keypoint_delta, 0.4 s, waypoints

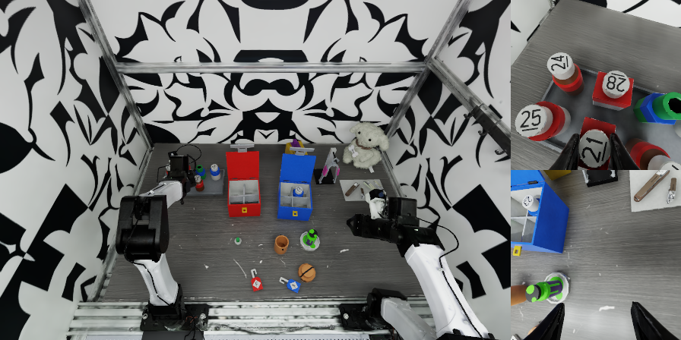R 354 750 381, -23 79 56, 97 26 4, 62. L -291 815 609, -26 71 66, 93 0 37, 27. Camera 892, 1 78 63, 100 -1 0

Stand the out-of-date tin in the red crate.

R500500500496499500505502500 L501406474498504494508504499
